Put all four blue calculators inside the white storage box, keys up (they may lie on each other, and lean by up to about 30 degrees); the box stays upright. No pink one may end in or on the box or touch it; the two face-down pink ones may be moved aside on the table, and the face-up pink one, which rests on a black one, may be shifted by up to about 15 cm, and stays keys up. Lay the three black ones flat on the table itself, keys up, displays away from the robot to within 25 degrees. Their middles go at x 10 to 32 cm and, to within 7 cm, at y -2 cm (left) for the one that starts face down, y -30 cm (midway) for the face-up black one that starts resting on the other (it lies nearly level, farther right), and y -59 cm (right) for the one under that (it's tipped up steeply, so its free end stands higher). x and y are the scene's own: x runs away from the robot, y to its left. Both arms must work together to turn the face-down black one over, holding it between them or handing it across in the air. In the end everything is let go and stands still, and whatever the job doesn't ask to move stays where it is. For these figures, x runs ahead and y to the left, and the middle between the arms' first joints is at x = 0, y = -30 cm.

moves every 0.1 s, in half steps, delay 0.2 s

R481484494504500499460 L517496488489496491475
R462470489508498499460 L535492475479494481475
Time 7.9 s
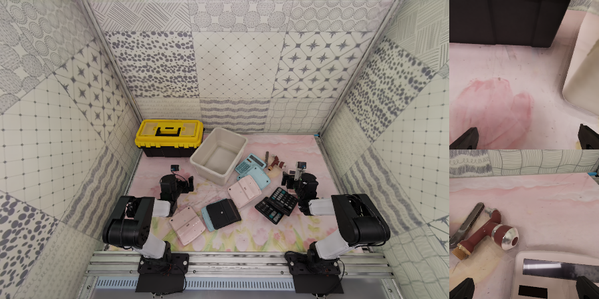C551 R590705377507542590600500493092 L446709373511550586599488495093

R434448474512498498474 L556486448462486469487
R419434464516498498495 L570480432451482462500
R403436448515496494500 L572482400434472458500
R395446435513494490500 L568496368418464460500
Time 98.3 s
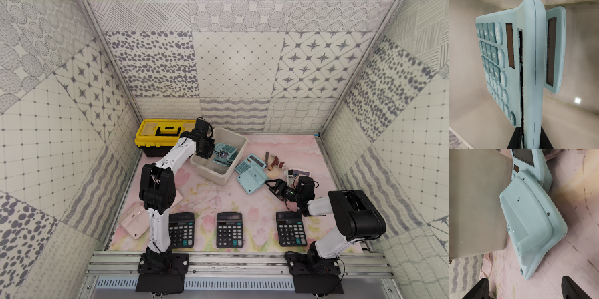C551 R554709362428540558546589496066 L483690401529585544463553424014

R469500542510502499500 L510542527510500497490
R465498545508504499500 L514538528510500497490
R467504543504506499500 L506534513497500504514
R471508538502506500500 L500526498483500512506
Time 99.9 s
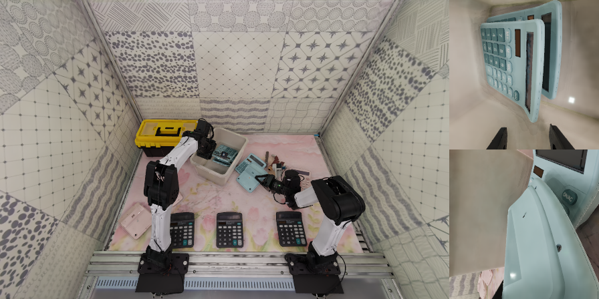C551 R542709372427535558545589503028 L483691402528587541460549423040

R517430490498504496490 L516390496564524435506
R521408491504504499490 L542386517575528426506
R553398503508514503490 L558380513585538426500
R582398514511524507490 L559366500593544427500
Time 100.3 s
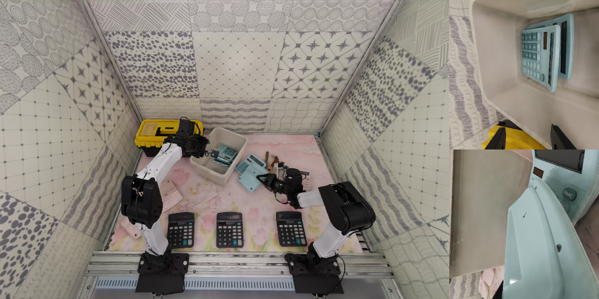C551 R543704370429539558547588498028 L479674397548568556468573440044

R601400529511534511490 L554378479593548438500
R597400536512536515490 L548390464590550448500
R569406537512528517490 L551410461580544461500
R552402542514524516490 L554432467569538473500
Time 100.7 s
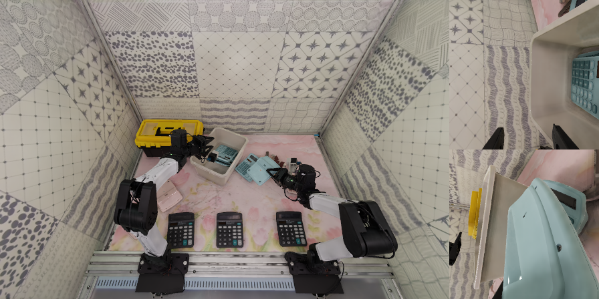C551 R556691372437535569545589496028 L486665396575526561488596474045

R529396541516516516490 L540460479546524482500
R521390538520512516490 L524482485525514491500
R509388539522508515490 L515490488511506494500
R501388538522504513490 L509498493505502495500
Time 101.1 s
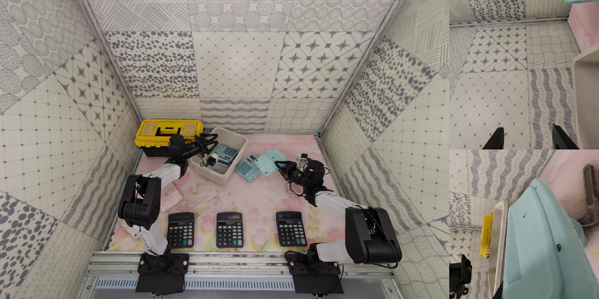C551 R563682377444530577538592492028 L491656393586497551500600506045

R485396540518498514490 L508506497
R471408544516494516490 L506510497
R455428540510488515490 L506516499
R440442534506484515490 L502516502494498501500
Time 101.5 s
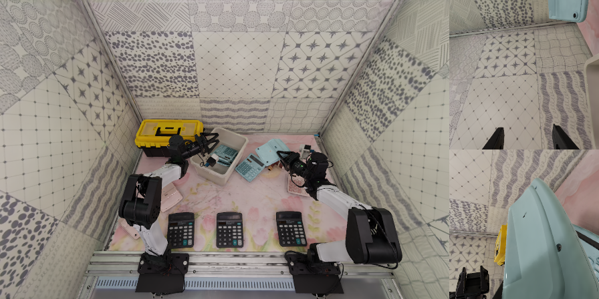C551 R563669384444522580533594497028 L492653392587493548502599512045

R433440529508482515490 L501510504
R431436525508480517490 L499506504
R418438521506478517490 L499506504
R410438520504474518490 L499504504
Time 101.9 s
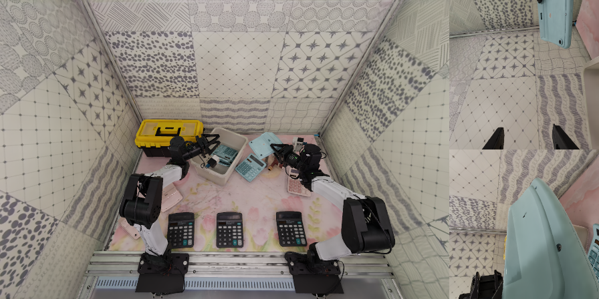C551 R554665390438519576527596498028 L493655391588493547502599511045

R393442514500472518490 L498504502
R384448511497470521490 L500504502
R396458503494472517490
R409466498494476515490
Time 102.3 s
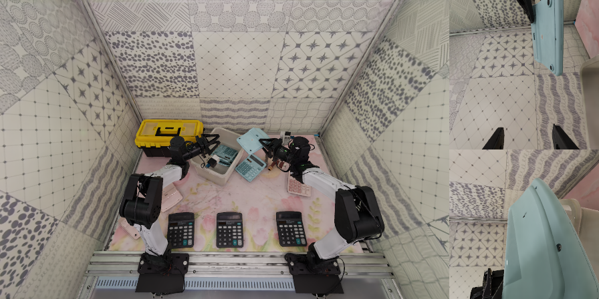C551 R539661394428516568521598498028 L493655392587494548502600509045

R447468497497484510490
R475466497503490510490
R492466499505494507490
R498466500507496507490
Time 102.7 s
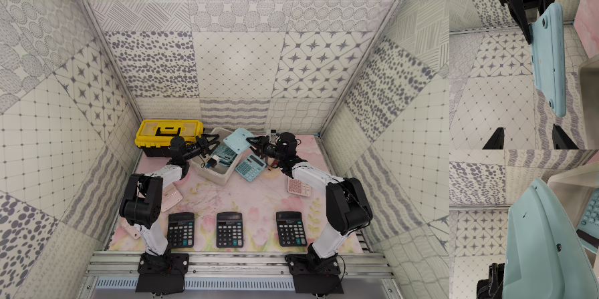C551 R526661394421516559516599494028 L493656392587494549502600508045

R498466500509496505490
R498464500509496505490
R498466502511498505490
R500474500508498503490
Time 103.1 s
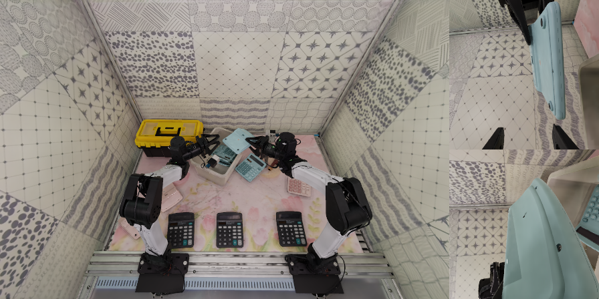C551 R525660394420516558515599493028 L493656392587494549502600509045

R500482500506500503490
R500486500
R500488500
R502492500
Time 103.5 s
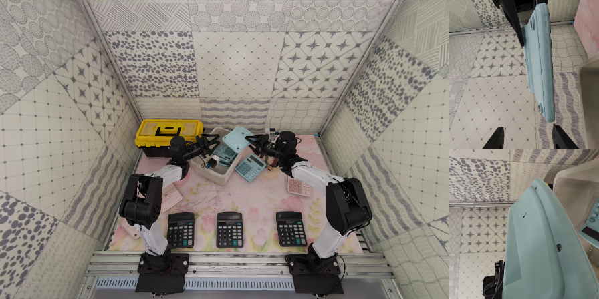C551 R525658394419514557514599495028 L493656392587494549502600509045

R502494500
hold
hold
hold
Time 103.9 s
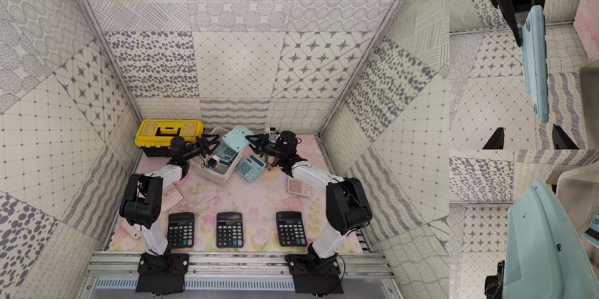C551 R525657394419512557513599497028 L493656392587494549502600509045

hold
L507510495495490493500
L517522490490480483500
L521530487487476479500
L513522490487474479500
L498500502494478483500
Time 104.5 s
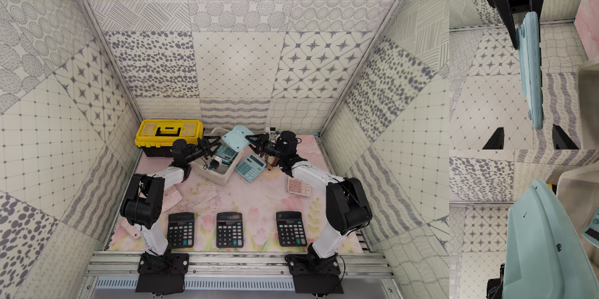C551 R525657394419512557513599497028 L496659390585494552504600506045

L487492508498484488500
L494490515499490492500
L506492517499494494500
L519494524497496494500
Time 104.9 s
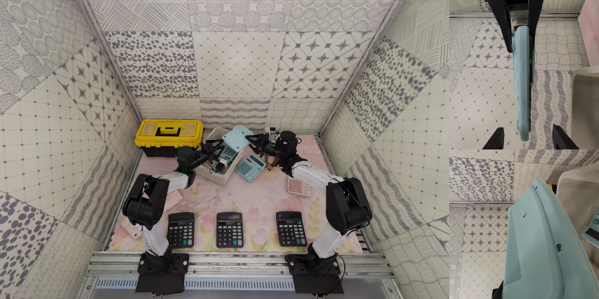C551 R525657394419512557513599497028 L498661390581491558509600503045

L530488528
L528486529
L524488527
L515494522
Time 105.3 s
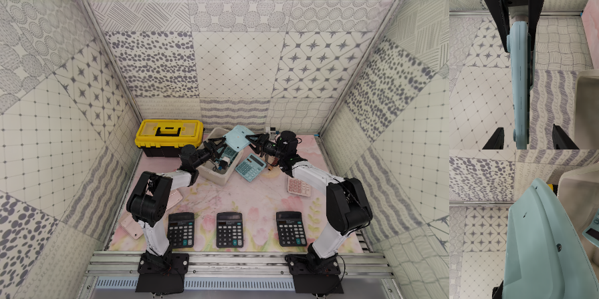C551 R525656394419512557513599498027 L502660393580489559510599504045

L511500519496496499500
L504502512496496499487
R500504500 L501502508496496499487
L499500506496498499493
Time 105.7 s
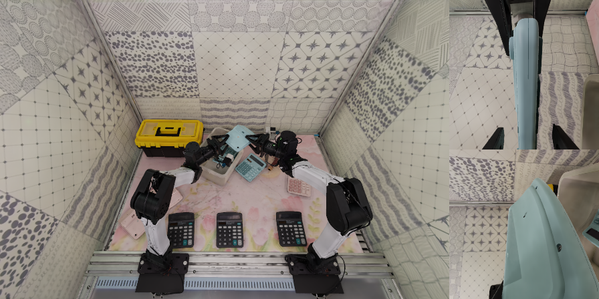C551 R525656394419512557513599498027 L505659395580489559511599505043

L499500504
L499498504
L497498504
L497498504
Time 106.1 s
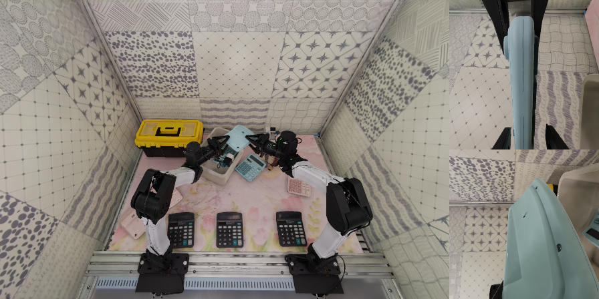C551 R525656394419512557513599498027 L505659396579489560511599504033

R500504500 L499498504
hold
hold
hold
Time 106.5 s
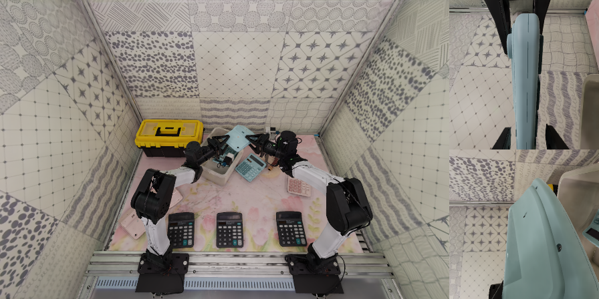C551 R525656394419512557513599498027 L505659396579489560511599503033

hold
L498502500500500500467
L498500500500500500467
L498502500500500500484
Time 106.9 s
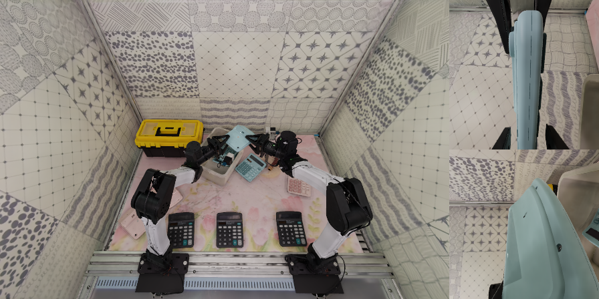C551 R525656394419512557513599497027 L505659396579489560511599503025

L500500498500500500484
L500500498500500500484
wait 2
R500500500500500500528
R500500500500500500528
R500500500500500500524
L500494498
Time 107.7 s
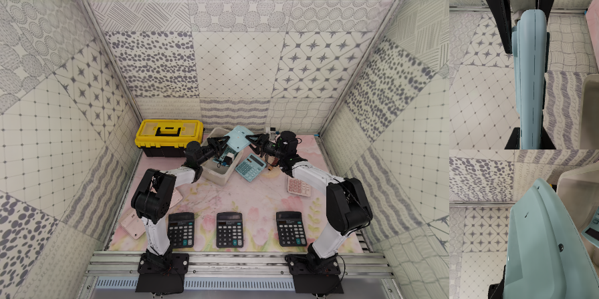C551 R525656394419512557513599497041 L505659396579490560511599502017

L500492498
L500492498
L498494498
R522502485 L498492498
R543500470 L498492498
R570514463497498490500 L500492498
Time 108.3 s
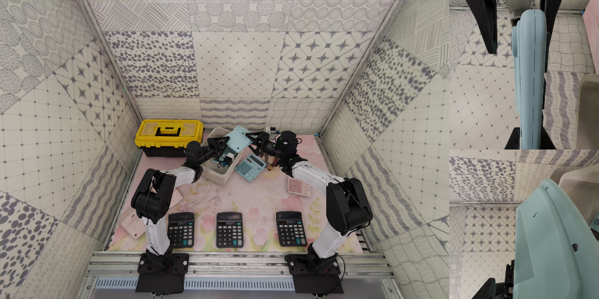C551 R525656394419511557513599498054 L505660396579491560511599501017

R582530467496494482500 L500494498
R567580516496476456500 L501488504489500491490
R542630559495460432500 L501484508474498485490
R525658581500442423500 L502474512452496472490
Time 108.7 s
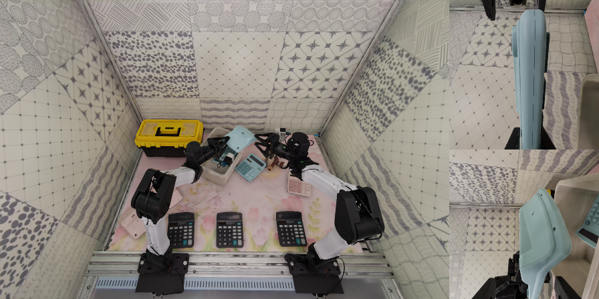C551 R537654390421513559516599500054 L505660396579490560511599502017

R521678572500430425500 L504462516437494462490
R528680533500426439494 L504440516421492450490
R531664506500426452494 L504424512412490441490
R528646480498434468500 L499410508409484433490
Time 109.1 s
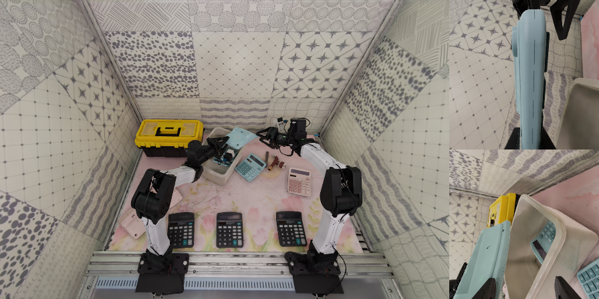C551 R543669409419538545548587513053 L505662399576497565523595478017

R524620471499440480500 L497422504404482430490
R519602463499450490500 L492448501398478431490
R516588466499456496500 L490466499394476429490
R510586466496466499500 L487476494396470429490
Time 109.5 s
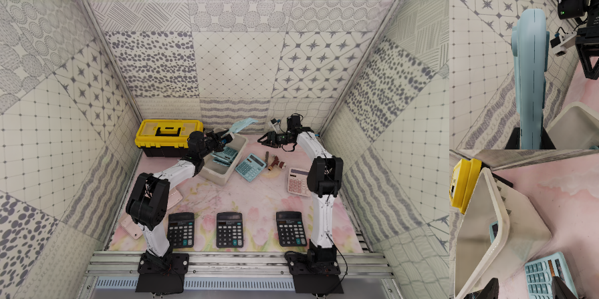C551 R548687414418552525558574533049 L505652401570502571552567446017

R502584469492472503500 L484474488398466429490
R492580469486478504500 L484474482404462428490
R486574474485482506500 L481472480408458425490
R487556476485488506500 L479476477412452425490
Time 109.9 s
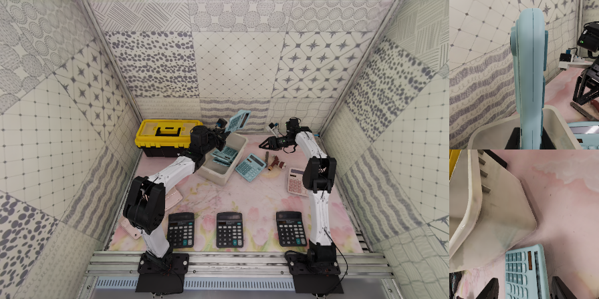C551 R551696413418555515555570545049 L504652402562519576575513436017

R489540475485492508500 L477480475414448426490
R491528477487494508500 L476484471416442426490
R491526479485496508500 L474484469420438428490
R491526479485496508500 L478492467422434427490
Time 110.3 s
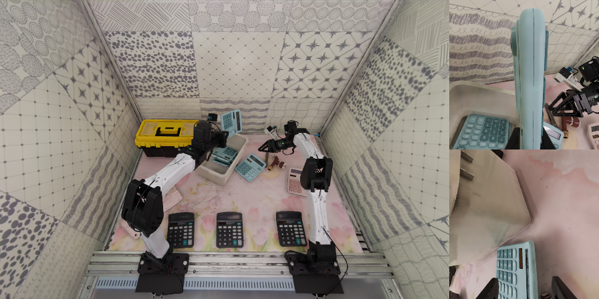C551 R551701413418556512554569547049 L501654400552535578584461462017

R491526479485496508500 L479500466426432429490
R493526479485496508500 L488530473426430431490
R496524482487498506500 L498562482425430435490
R496518488490498503500 L505596495431440448490
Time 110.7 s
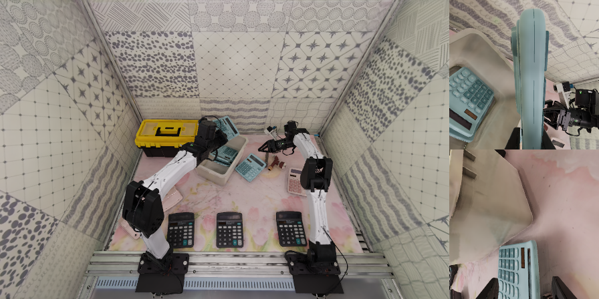C551 R550702412417554511552571547049 L499657397540549577568428511017

R499506494 L513626506435452462490
L511622507446466475490
R501492504 L509598505459474481490
R501490506 L506542503478484487490
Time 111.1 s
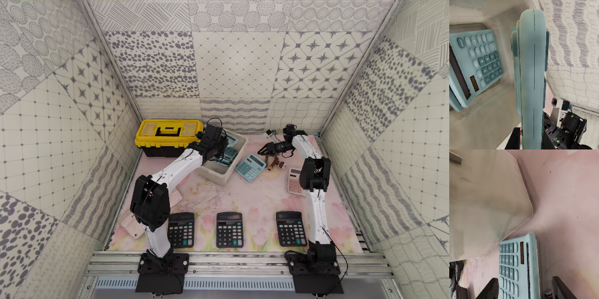C551 R550705410416553506550575542049 L500672397533565569540424552017

R501490506 L504504501491492489490
R501494504 L504486499497498494490
R501494504 L506484499
R501496504 L506484499
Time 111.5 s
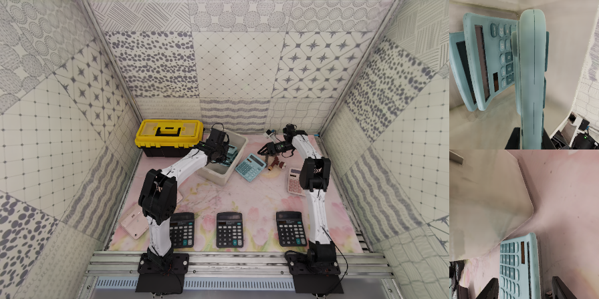C551 R550705410415553506550575543049 L501683398531571563529430565017

R501496504 L504484499
L502488500
L501496496
L499502494
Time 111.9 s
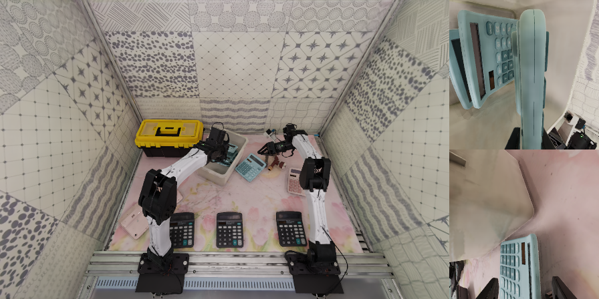C551 R550704410415553507550575543049 L501681398532570564528429565017

L499504494
L500500498
hold
hold
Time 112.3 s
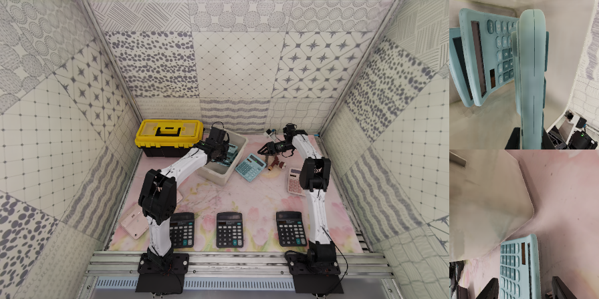C551 R550704410415553507550575543049 L501681398532571563528430566017

hold
R484516498504500498500 L502512504
R465530496507502495500 L505528507502500502490
R449538497505502495500 L507542511
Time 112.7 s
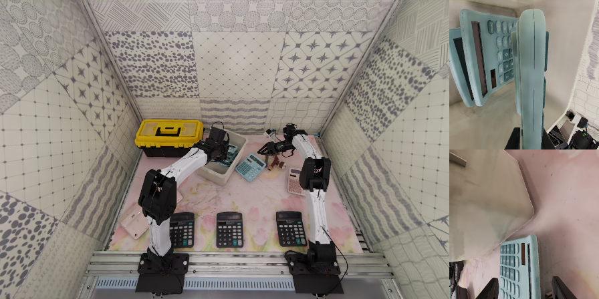C551 R549705410415553507550574544049 L501681398532572562529430565017

R436522506510500497500 L510558513
R442498520514502498500 L509566509501500504490
R454494520512504498500 L507564507
R472498514506504497500 L499554494491498509514
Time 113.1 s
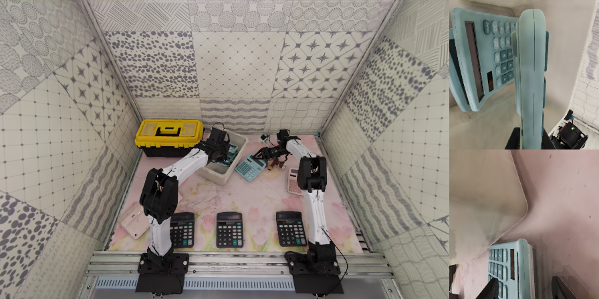C551 R542714408416554505550575544049 L502684399532571563529429564017

R479494513505504495500 L493548481483498512500
R489492507503504496500 L488548471476498515507
R493492505 L483556464470498518500
R496494502501504496460 L480566458466498521504
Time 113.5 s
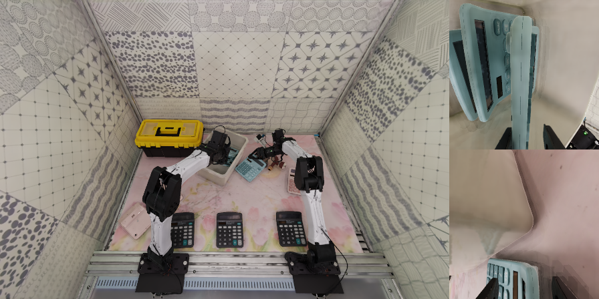C551 R537715410416553507550573546049 L502689399531573561531431566029

R496494502501502496460 L478572452462498521505
R498496500499502496472 L483560464470498518524
R498496500500502498486 L488546473476498513521
R500498502502500498486 L483524464481498511512
